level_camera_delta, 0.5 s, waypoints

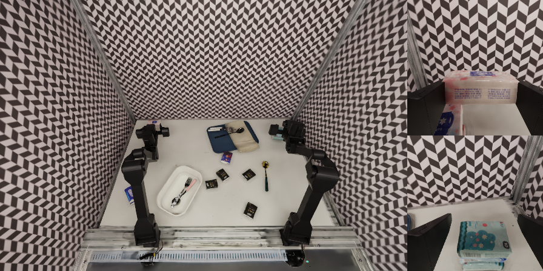R 474 754 675, 17 35 92, 98 1 -18, 79. L -314 755 698, -12 4 99, 99 5 12, 65. Camera 878, -1 78 63, 100 1 0

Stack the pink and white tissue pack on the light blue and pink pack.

R500500500501500500501 L456488474513489497497
